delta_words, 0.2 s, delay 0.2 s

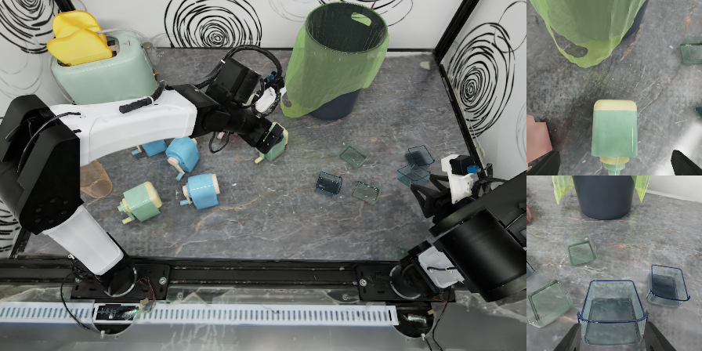R 368 623 329, -38 43 82, 91 1 42, 53. L 4 578 458, 48 76 44, 68 -1 -73, 92. Camera 703, 0 87 49, 100 0 0

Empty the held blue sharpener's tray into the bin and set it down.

R down 35 tipaway 0 close 4 L right 7 down 42 away 8 cw 1 open 1
